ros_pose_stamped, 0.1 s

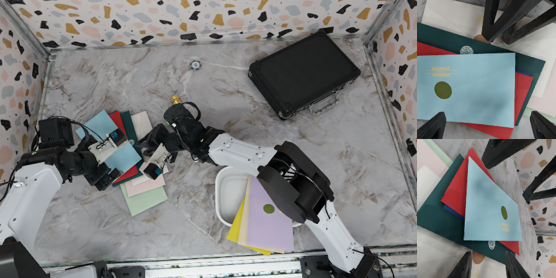R 350 209 47, 5 87 -49, 42 42 80, 34. L 309 295 70, 32 -29 -90, -80 -60 -9, 85. Camera 51 38 828, 38 -2 -93, -5 -100 0
right_pose: {position: {x: 0.3505, y: 0.2094, z: 0.0474}, orientation: {x: -0.199, y: -0.839, z: -0.499, w: 0.089}}
right_gripper: {position: 0.0339}
left_pose: {position: {x: 0.3087, y: 0.2947, z: 0.0705}, orientation: {x: 0.867, y: -0.446, z: 0.215, w: 0.059}}
left_gripper: {position: 0.0854}

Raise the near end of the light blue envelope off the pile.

right_pose: {position: {x: 0.3502, y: 0.2095, z: 0.0496}, orientation: {x: -0.198, y: -0.837, z: -0.502, w: 0.087}}
right_gripper: {position: 0.0341}
left_pose: {position: {x: 0.3021, y: 0.3006, z: 0.0517}, orientation: {x: 0.863, y: -0.452, z: 0.219, w: 0.055}}
left_gripper: {position: 0.0860}
